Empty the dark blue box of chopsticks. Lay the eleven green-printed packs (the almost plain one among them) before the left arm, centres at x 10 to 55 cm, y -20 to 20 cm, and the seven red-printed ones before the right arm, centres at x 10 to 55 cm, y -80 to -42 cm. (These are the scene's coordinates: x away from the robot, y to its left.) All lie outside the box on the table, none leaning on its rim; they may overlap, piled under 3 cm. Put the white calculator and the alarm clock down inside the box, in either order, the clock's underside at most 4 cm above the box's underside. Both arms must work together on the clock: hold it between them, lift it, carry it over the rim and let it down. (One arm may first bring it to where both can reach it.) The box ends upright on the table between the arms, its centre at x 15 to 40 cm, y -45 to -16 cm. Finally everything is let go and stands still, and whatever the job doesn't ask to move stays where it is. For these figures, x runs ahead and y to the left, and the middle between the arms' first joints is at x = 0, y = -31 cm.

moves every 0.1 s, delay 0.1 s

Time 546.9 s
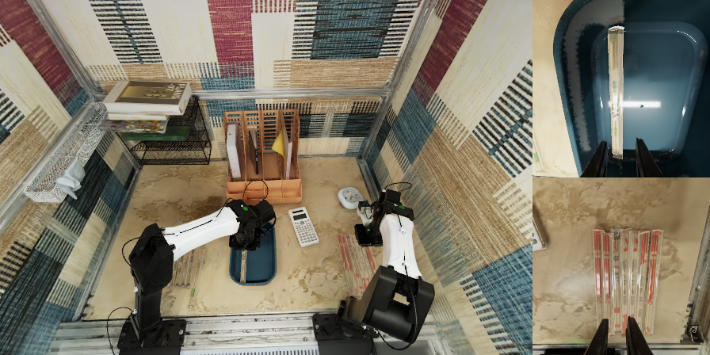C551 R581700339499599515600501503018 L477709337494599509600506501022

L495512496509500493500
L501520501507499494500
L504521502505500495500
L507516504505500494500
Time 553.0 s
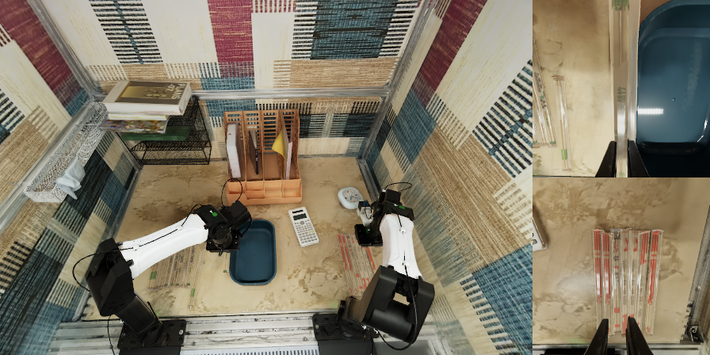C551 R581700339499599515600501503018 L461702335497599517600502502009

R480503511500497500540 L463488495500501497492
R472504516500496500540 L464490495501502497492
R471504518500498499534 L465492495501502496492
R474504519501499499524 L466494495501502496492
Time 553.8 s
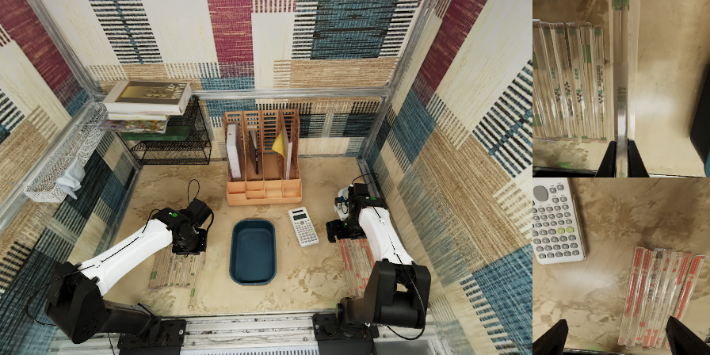C551 R563703346496599512599502515091 L434703333495599513600504505009

R475500525503500498500 L470495501504503495492
R474500525504500499500 L470495501504504496492
R473500524504500499500 L470496502505504496492
R473500525504500499500 L470496501505504496492
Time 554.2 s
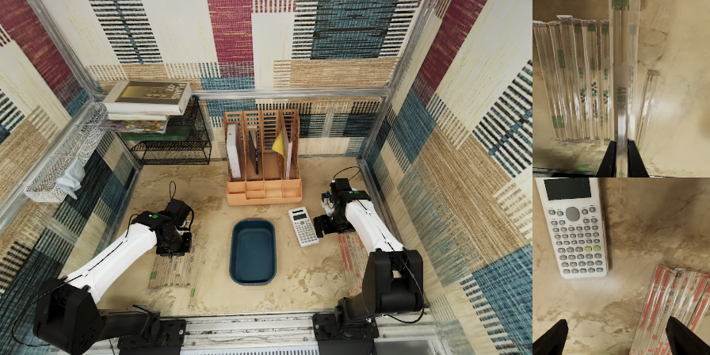C551 R553704351495599512598502519091 L421704333496599512600503507009

R472500525504499498500 L470496502505504496492
R472500526503499498500 L471497503505505497492
R472501525503499499500 L472498503505505497492
R472501525503499499500 L472502503506505497492
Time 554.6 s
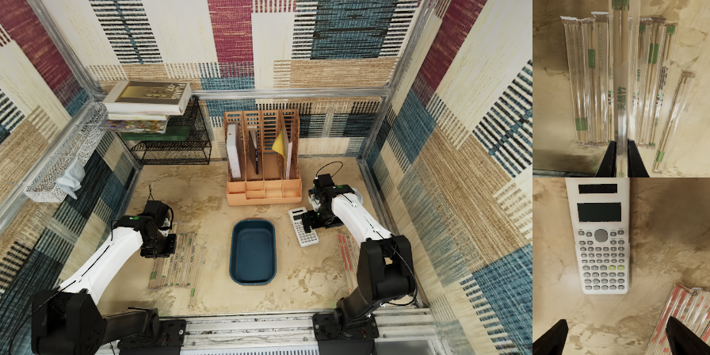C551 R543705357495599512597502523091 L409706332497599511600502508009

R472501524503499499500 L473504504506505497492
R482500518503500499500 L475509505507506498492
R491499513504501499500 L477512507507506498492
R500498508503502499500 L479517508507506498492
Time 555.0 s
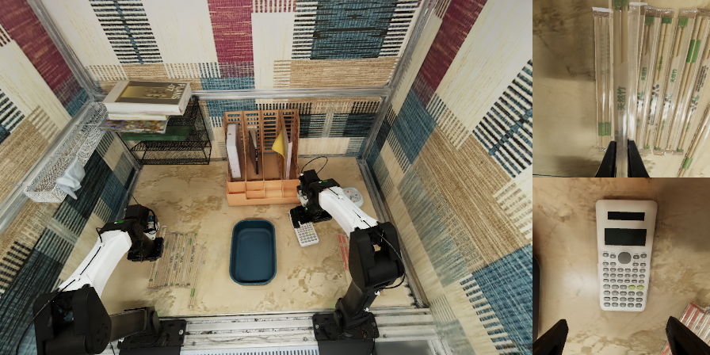C551 R535706362495599512596502526091 L398710330497599511600502508009

R501498507503502499500 L480521510506505498492
R501498507503502499500 L484522511507505498492
R501498507503501498500 L487519512507504499492
R501498506503501499500 L490514513508504499492
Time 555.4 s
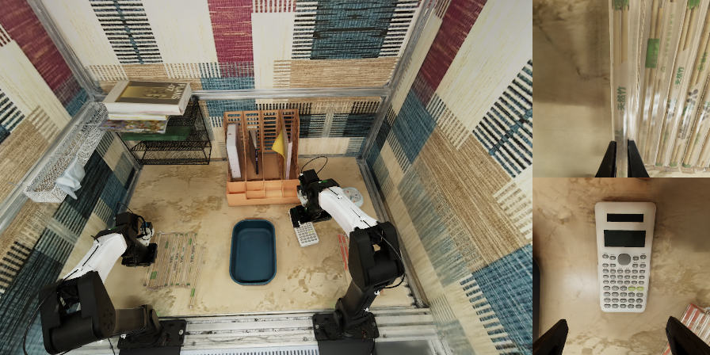C551 R535706362495599513597502525091 L391719329499600509600501507009

R500498504 L494505514508503500492
R499499503 L496503513508502499492
R499499502 L497503512507502499492
L496505510506501499492
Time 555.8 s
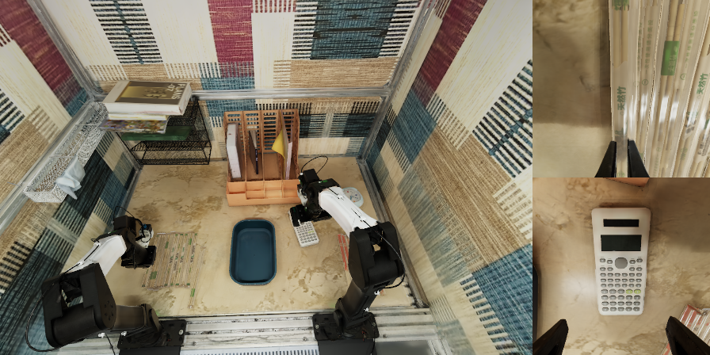C551 R535706363496599515597500524091 L388724330498599512600501505009

L497505508505501499492
L497503509506501499492
L497502509506501499492
L497503509505501499492
